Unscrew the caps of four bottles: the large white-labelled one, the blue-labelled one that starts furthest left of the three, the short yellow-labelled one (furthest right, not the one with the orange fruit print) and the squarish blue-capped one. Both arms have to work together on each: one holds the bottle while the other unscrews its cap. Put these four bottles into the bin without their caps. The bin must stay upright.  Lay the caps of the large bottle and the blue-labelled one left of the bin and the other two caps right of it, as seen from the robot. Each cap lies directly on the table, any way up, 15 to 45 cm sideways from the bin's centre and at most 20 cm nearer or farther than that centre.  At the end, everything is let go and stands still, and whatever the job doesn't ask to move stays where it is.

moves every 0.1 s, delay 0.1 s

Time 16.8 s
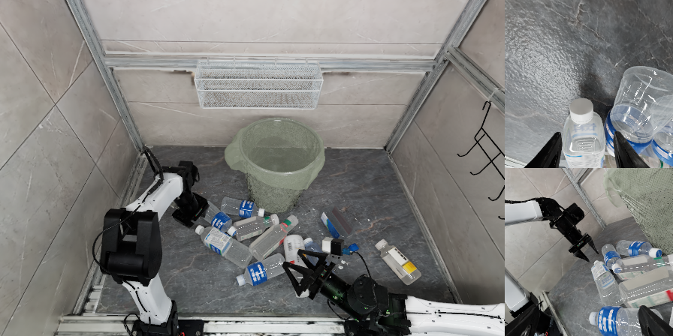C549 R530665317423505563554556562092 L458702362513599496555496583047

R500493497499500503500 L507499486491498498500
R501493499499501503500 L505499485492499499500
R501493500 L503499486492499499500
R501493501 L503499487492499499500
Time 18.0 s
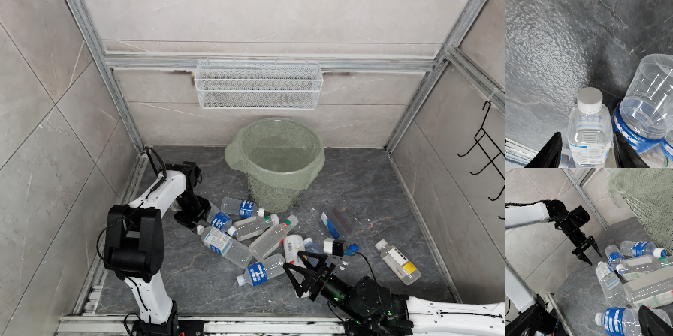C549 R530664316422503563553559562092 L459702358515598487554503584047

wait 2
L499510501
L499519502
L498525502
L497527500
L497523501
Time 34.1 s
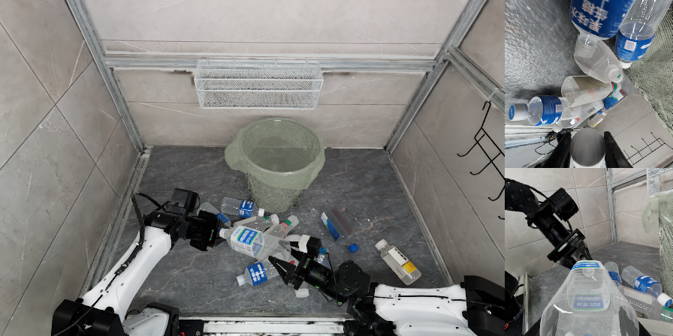C549 R519665322414496550550511586057 L485684345561576522529453584028

R498507492526488485490 L493509487482505510490
R498507492526488486490 L493508487481505511490
R498507492525488486490 L493508486481505511490
R498507492525488486490 L492508486480506511490
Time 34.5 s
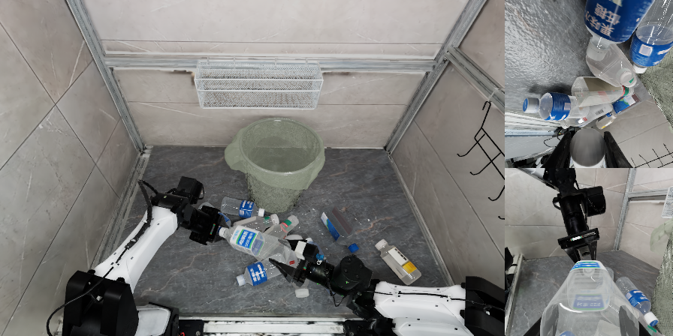C549 R519665322409497542542483589057 L484684345556582508536468587028

R497508491525487485490 L492508484480506511490
R497507492525487485490 L492508483480506511490
R496507492524487485490 L493507482480506511490
R496506492524487485490 L494505481479506511490
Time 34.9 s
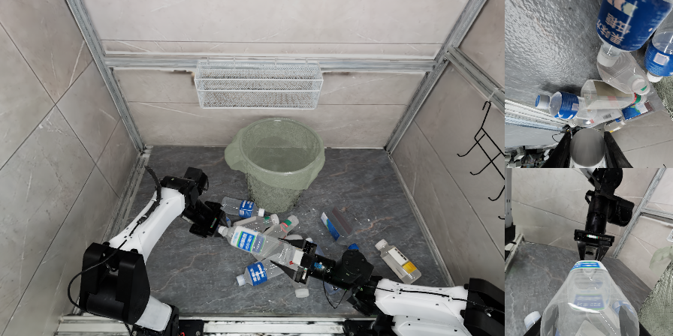C549 R519666321406499534531457585057 L483686346550587493542483589028

R497506491524487485490 L494505480479506511490
R501505489517489489490 L485508484483504509490
R505503487509491492490 L475511488487503507490
R502494501501497496490 L467517493494503508490
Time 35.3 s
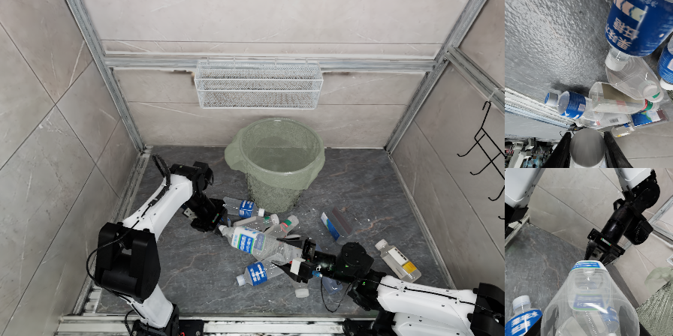C549 R519666321404504527519436575057 L482687346544588481547495588028

R499487517495503497490 L463521498499503509490
R497491519493504497490 L474517495499504508490
R496486520491505498490 L479520492500504509490
R496486520488505499490 L481520493502504509490
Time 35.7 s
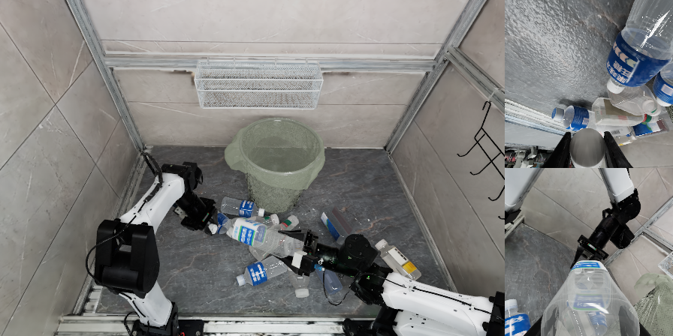C549 R519660324404503529520435573057 L473690349540590484549494587028

R496477525486507500490 L478523494504504510490
R497484520488506500490 L482515494503503509490
R498484517487506500490 L482512496505502509490
R498485516486505500490 L482512497506502509490
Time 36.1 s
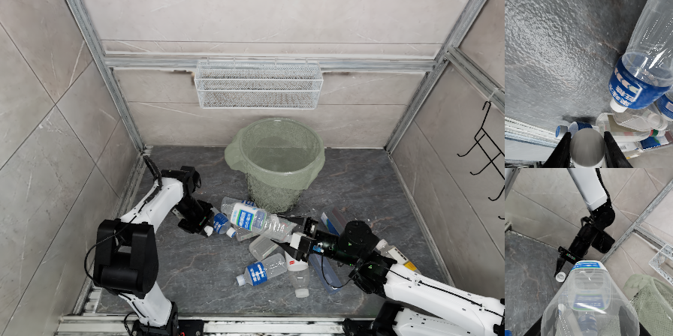C549 R518650330406502534526440576057 L469696351534593488552492585028

R498474518485506502490 L479515496507502510490
R499479515488505502490 L482512495504502509490
R500480514488505502490 L482511497505502509490
R501481515486506502490 L481512498506502510490
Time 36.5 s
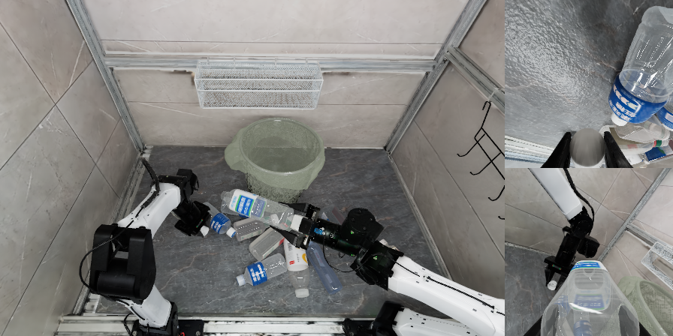C549 R518639334407501538531446578057 L465699353528596495554488583028

R502472517486507503490 L479514498507502511490
R502479513488506503490 L483511497505501509490
R505482515487507503490 L482510500506501509490
R507484518485508502490 L480510501507501510490
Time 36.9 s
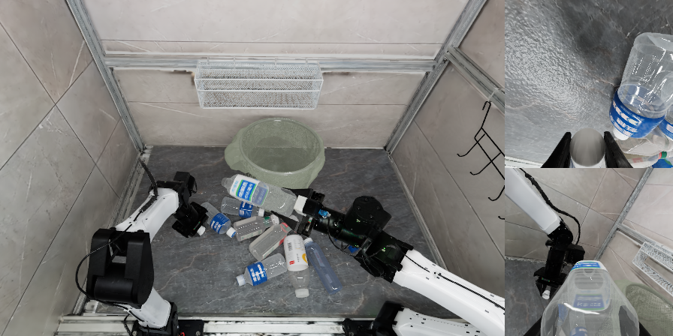C549 R518628337410499543538454580057 L461702355522597503557485581028

R508476521486509502490 L478511501508502511490
R512472526486512503490 L476511503509502512490
R515477529484514502490 L475510506510502513490
R515487529483514501490 L476509506509502513490
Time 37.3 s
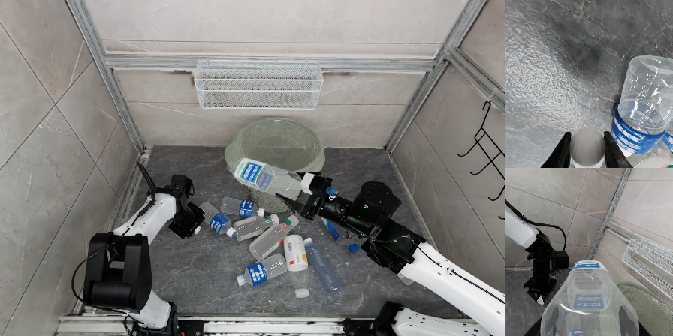C549 R521616342414499551548462579057 L456704357516598512560481578028

R518493533482515500490 L476507507510502513490
R520497536482516500490 L476506508510502513490
R518500534483515499490 L478505507509502513490
R519502535483516499490 L477504508510502513490
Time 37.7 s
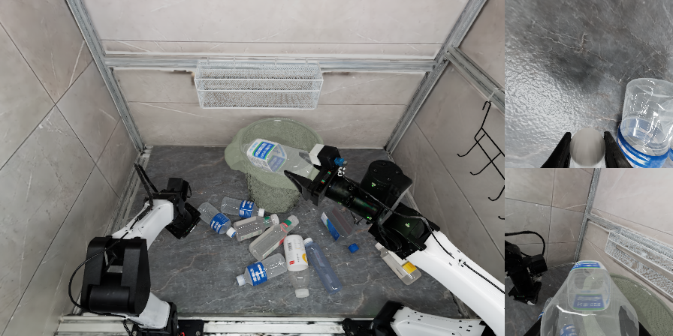C549 R527609352423504564561472575057 L450706361507597522563479574028

R520505537483516498490 L477503508511502514490
R518506535485515498490 L478502506509501513490
R518511537484515497490 L479501508510501514490
R517515539483515497490 L478501510511501515490
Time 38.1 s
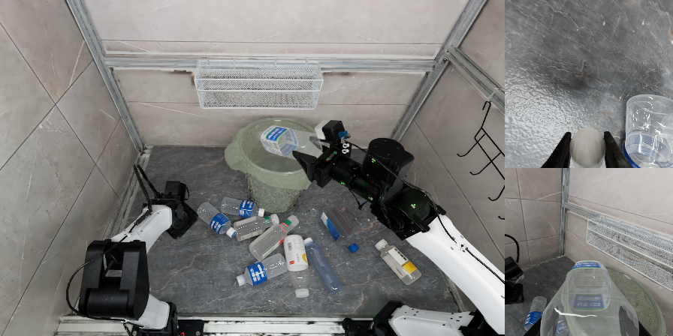C549 R533606362434513574572480567057 L446707364499595531568478570028

R515515535484513497490 L480501507509501513490
R512521536483512496490 L479500507510501514490
R510526537482511495490 L479498509511501515490
R508523531485509496490 L481498506509500514490
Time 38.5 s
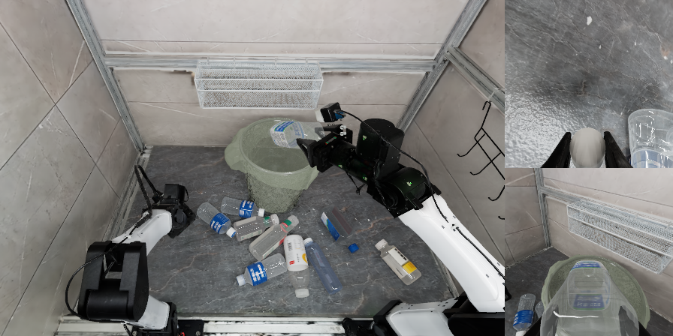C549 R537607374445524580579485559057 L442708367492592539572478566028

R505530532484508495490 L481497508510500515490
R502534531482507494490 L481496509511501516490
R500528527485505495490 L483497506509501514490
R498535527484504495490 L484495506509501515490
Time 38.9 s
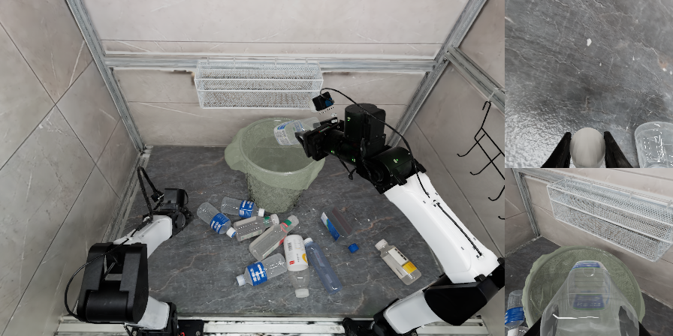C549 R537613384453537580583487554057 L438709370483587547576481562028

R496542524483503494490 L484493508509501516490
R495536523484502495490 L485494506509500516490
R492542522483501495490 L485495506508500516490
R492545520483501495490 L487495505508501517490
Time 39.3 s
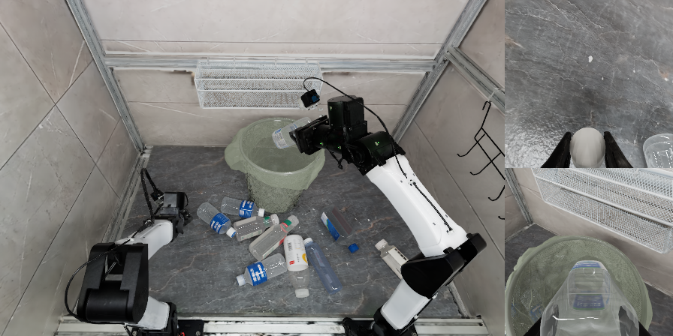C549 R535621393458550576584489554057 L434708372475581553579485559028

R491545518483500496490 L489496505507501517490
R489548516483500497490 L490498504506501517490
R489551514482500497490 L489500504505500516490
R487553512482499497490 L490503502504500516490
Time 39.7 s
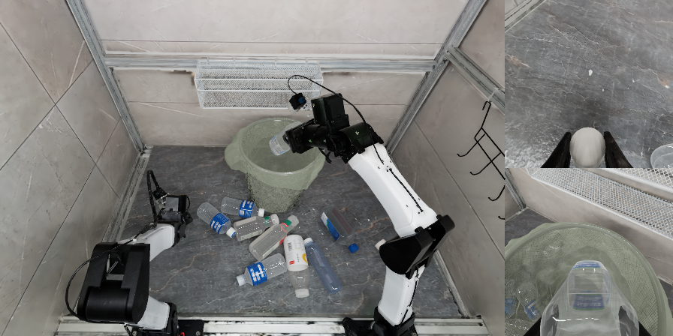C549 R532632400461561569584491554057 L432707374468574559583492556028

R490541507485499499490 L491502500503499513490
R489543504485499499490 L493503500503499511490
R489543502485499500490 L493504500503499510490
R487543503485499501490 L494507499502499510490
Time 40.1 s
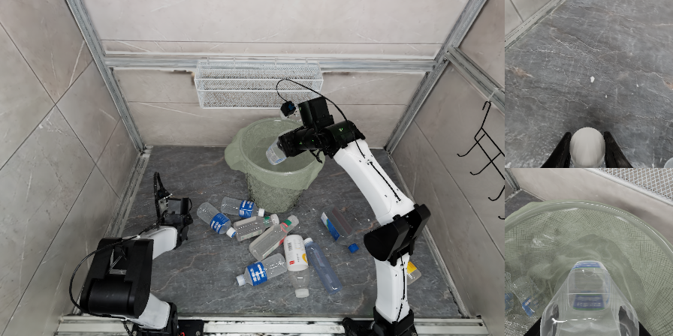C549 R529643404463569562583495555057 L431708375462570561584498554028

R488544503486499501490 L494507498501498509490
R489542500486499500490 L495506498502498508490
R491535498488500501490 L495506498502498507490
R492529498490500501490 L495507496502498506490
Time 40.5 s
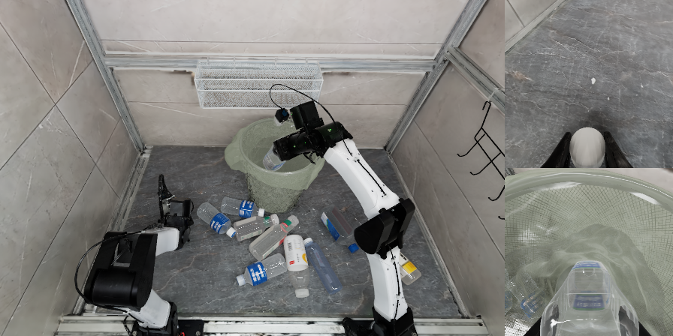C549 R527653406464575555583499555057 L430710376459567562585503553028

R493526496491500502490 L496507496501498505490
R493525496491500501490 L496505496502497505490
R492527496491499501490 L496505496501497505490
R492529497491499501490 L496505495501497505490
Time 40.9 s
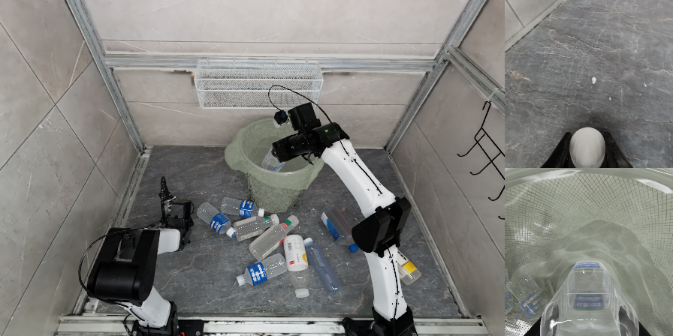C549 R526656406464576554584501555057 L430712376458566562585504553028

R491528497491499501490 L496505495501498504490
R491527496491499501490 L496505495501498504490
R492525496492499501490 L497504495501498504490
R493521495493499501490 L497503495501497504490
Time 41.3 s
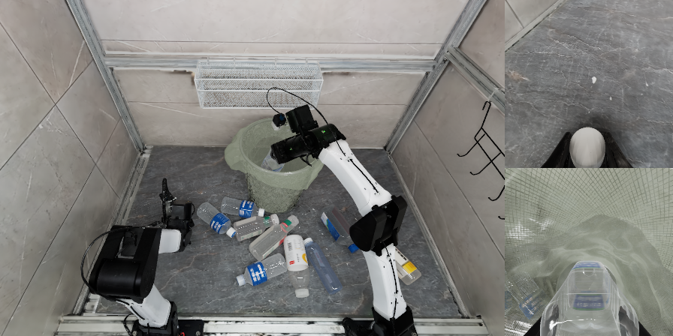C549 R525659407464578552584502555057 L430713376458566563585505552028

R494517495493499501490 L497503494500497504490
R494516495494499501490 L497503494500497503490
R494516495494499501490 L496503494500497503490
R494516495494499501490 L497502495500497503490
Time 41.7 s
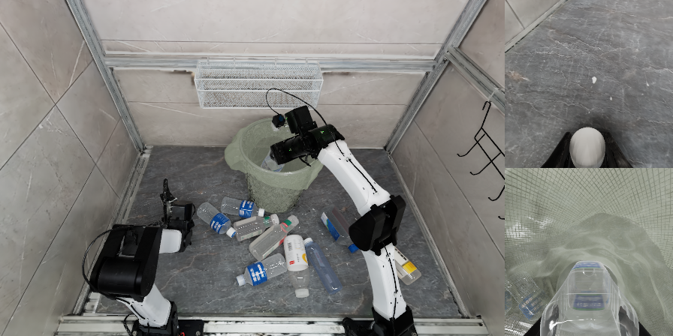C549 R525660407464578551584503555057 L430713376457565563585506553028

R495516496494499501490 L498501497
R497514496495500500490
R500509497496500499490
R501503497
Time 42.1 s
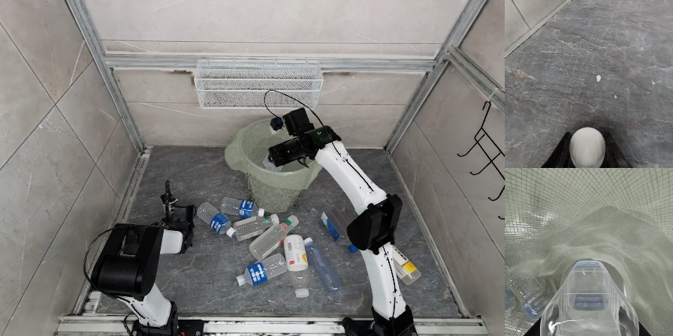C549 R524663406463580547583506555057 L429713375454564562584508554028

hold
R500496500
R500494501
R500495502
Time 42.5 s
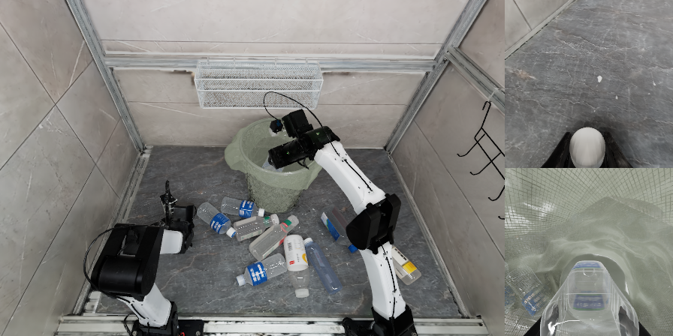C549 R524665405464581545583507555057 L429713375454563562583508555028

R500497502
R500498501
hold
hold
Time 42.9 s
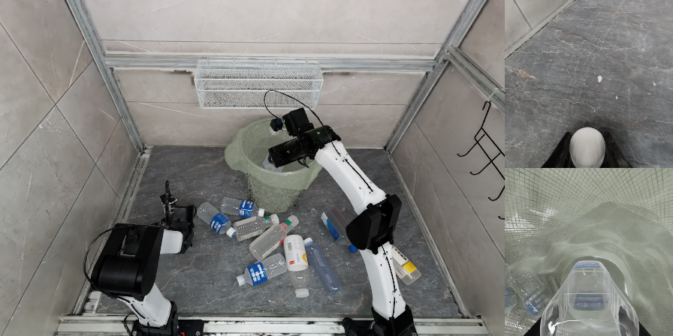C549 R524664406463581546583506555057 L429713375454563562583508555028

hold
R500501501500500500522 L500501500500501499540
R501501501500500500522 L500501499500501499540
R500501500500500500519 L500500500500501499540
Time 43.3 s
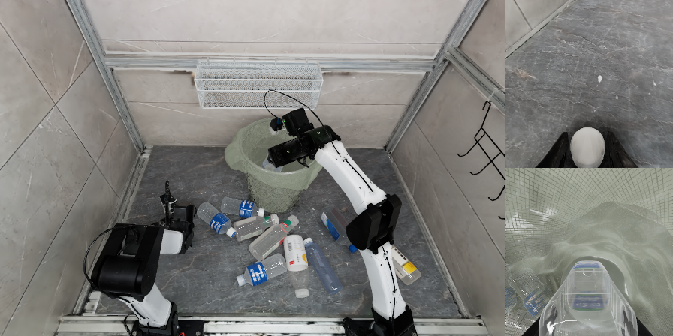C549 R524664406463581546583506555068 L429714375454564562583508555049

L501499501500501499520
L501498502501501500515
L501498502501501500506
L500498502
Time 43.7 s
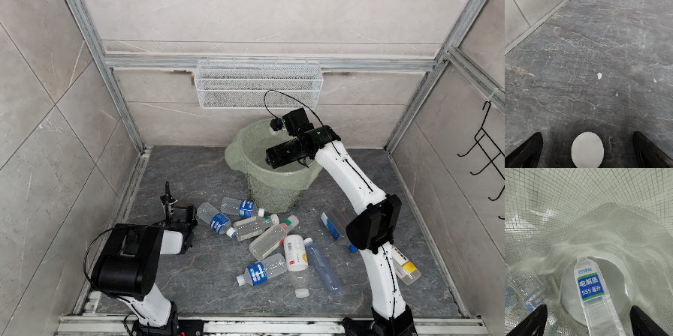C549 R524664406463581546583506555078 L429714375454564562584508554084

hold
hold
hold
hold
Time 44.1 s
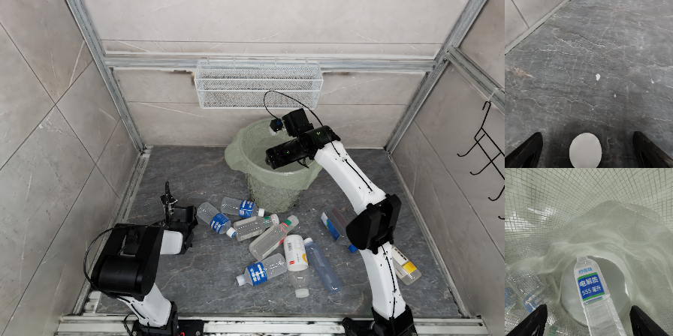C549 R524664406463581546583506555078 L429714375455564562584507554084

R499485504505500503500 L500491500
R498471507509500506500 L500484500
R499451503513500509500 L500472500
R501432498516500513500 L500462501
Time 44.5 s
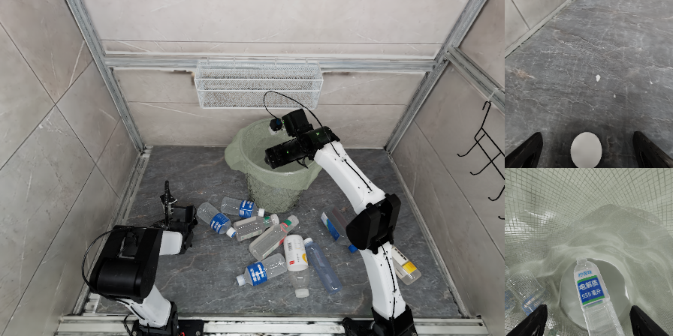C549 R523664407462579548583506555078 L429712375455564563584507554084

R505420484516500515500 L506460501499500498500
R505429486513501513500 L505474498
R506432479511500513500 L508481494496499497500
R506445475507500513500 L519488491496499494500
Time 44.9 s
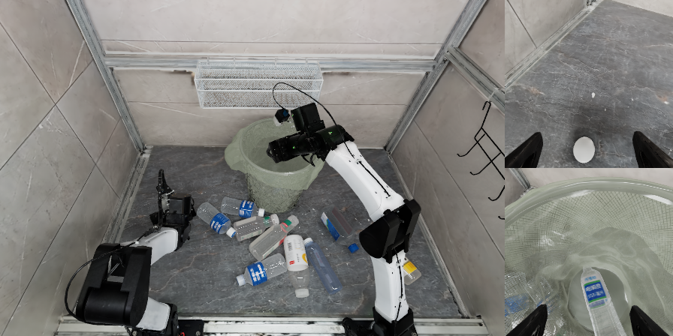C549 R524648403455570556582508556078 L430700376455562565584505554084

R507455467502499513500 L530485492498498491500
R507457468502499513500 L530483494500497490500
R506455465501498514500 L528485493499495490500
R506459461499497514500 L527487491499494490500
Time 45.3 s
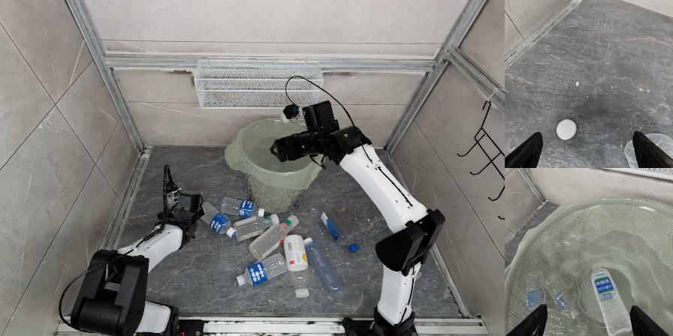C549 R526639394449565556581515557078 L440697375462566565586499551084

R505464461498497514500 L526487491499493491500
R505470457496496513500 L526487490499492491500
R505476454493495513500 L525487489498491491500
R504480456493494512500 L522489489497491492500
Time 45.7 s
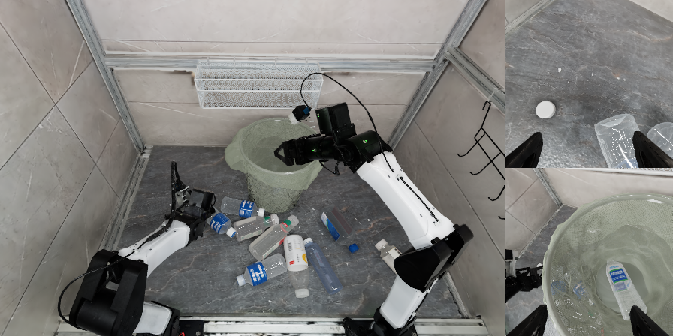C549 R527633383440561552577526558078 L450694374468570564584491553084

R504487453491493510500 L523495487496489492500
R504493451489492509500 L524501485494488493500
R504497452489492508500 L524506484493488494500
R504500450488492508500 L524510481491487495500
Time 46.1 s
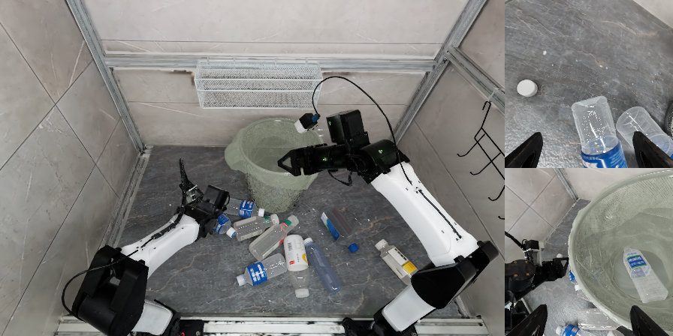C549 R528631371432560543571538560078 L461692372473575561580483557084

R504500452488492507500 L522511481491486496500
R503500455489493507500 L519511481492486497500
R501497463491494506500 L511509483493488499500
R501498467492494505500 L505507484494489500500
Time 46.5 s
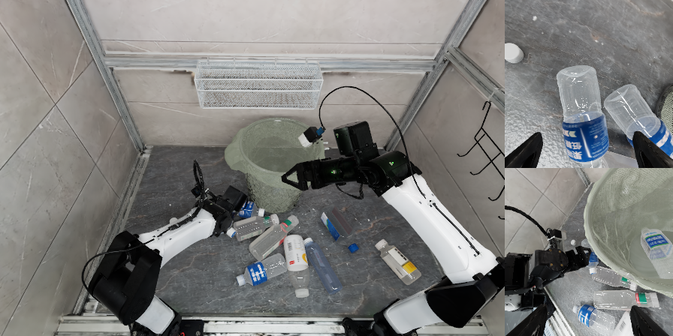C549 R529633359427560532565548559078 L472696368474581553575481564084

R501496471494495505500 L503505486495490501500
R502497473494495504500 L503505487495491502500
R502495475495496504500 L502505488495492503500
R501494479496496504500 L500504489495493503500
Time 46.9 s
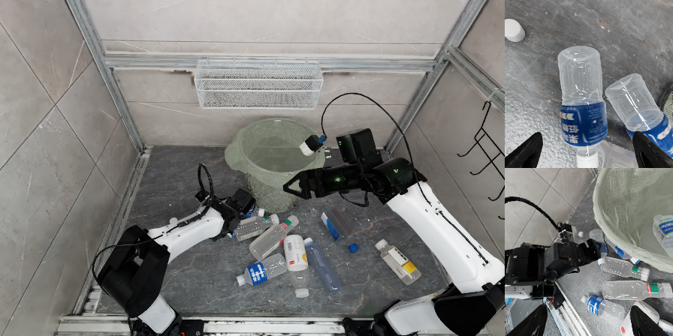C549 R529634353424559526561553559078 L475698366473583549569481570084

R501495479496496503500 L499503490496494503500
R501496480496496503500 L499502490496495504500
R501496480496497503500 L500503490496495504500
R502496481497497503500 L499503491496496504500
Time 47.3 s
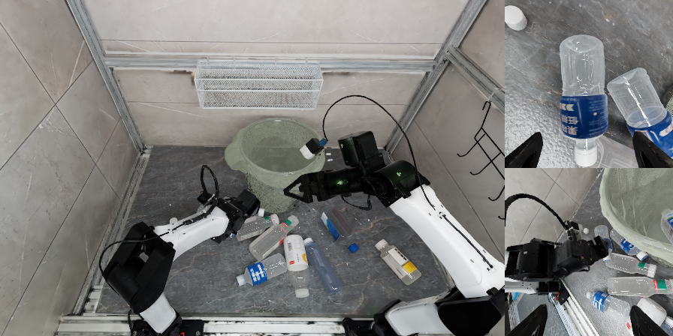C549 R529634350422558523559556558078 L477699364472584546566482573084

R502495484498498502500 L496501492496496504500
R501493488499498502500 L494500493497497504500
R501494490 L494499494497498504500
R501494491 L494500494497498504500
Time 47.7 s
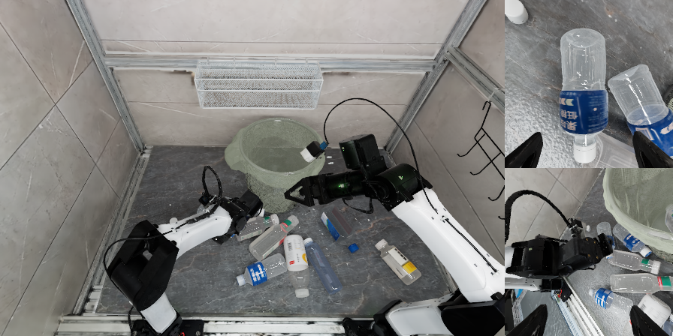C549 R530635347421558521558557558078 L478700364472585545565482574084

R501494491 L494500494497498505500
R501495492 L495500494497499504500
R501496494 L495500495498499504500
R501498497 L495499497499499503500
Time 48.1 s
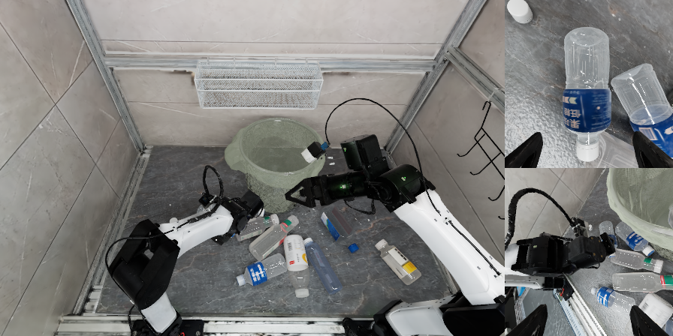C549 R530633346420557520556558559078 L478700363470585543564485575084

L497499499
hold
hold
hold
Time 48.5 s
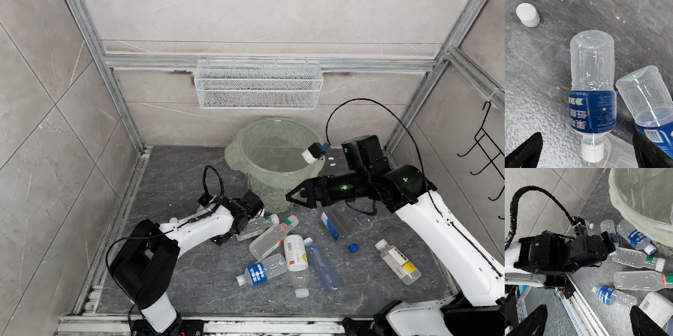C549 R530633345420557519556559558078 L477699362468585542564487576084

hold
R500500501500500500512 L501510506501501500495
R500499501500500500512 L502518510501501500495
R500500501500500500506 L502519510
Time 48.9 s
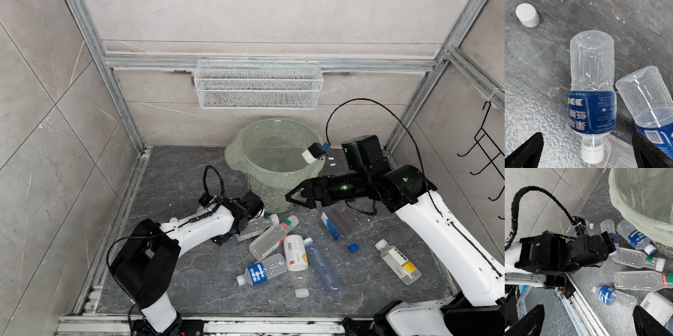C549 R530633345420557519556559558086 L477700362468585542564487576081

L500521508
L498519506
L497519506
L496518506
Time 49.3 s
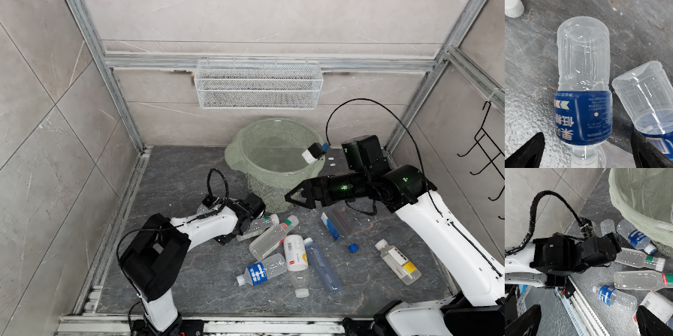C549 R530633345420557519556559558089 L479705365468584543565486575080

L495514504
L495512503
L495512502
L495514502
